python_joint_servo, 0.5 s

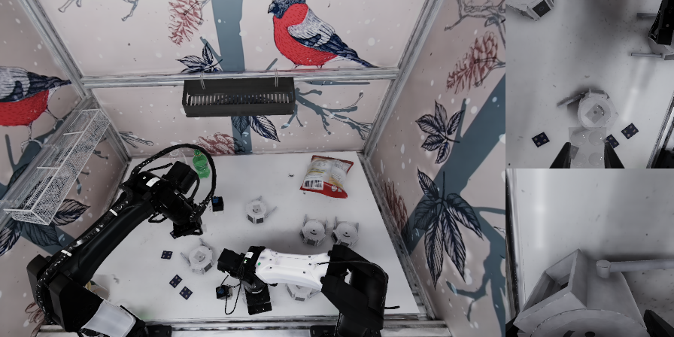R joints 66 98 59 -51 1 -36, 123 -48 40, 1 -1 -100, 98 19 1, 94. L joints -28 90 89 -77 13 45, 258 123 210, 6 -28 -96, -97 -26 1, 28. Camera -97 -62 895, 65 2 -76, 0 -100 -3
right.servo_j([1.151, 1.709, 1.028, -0.892, 0.025, -0.622])
right.gripper.move(0.094)
left.servo_j([-0.490, 1.571, 1.547, -1.341, 0.226, 0.787])
left.gripper.move(0.028)

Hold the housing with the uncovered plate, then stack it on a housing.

right.servo_j([1.147, 1.726, 0.996, -0.836, 0.021, -0.624])
right.gripper.move(0.095)
left.gripper.move(0.023)
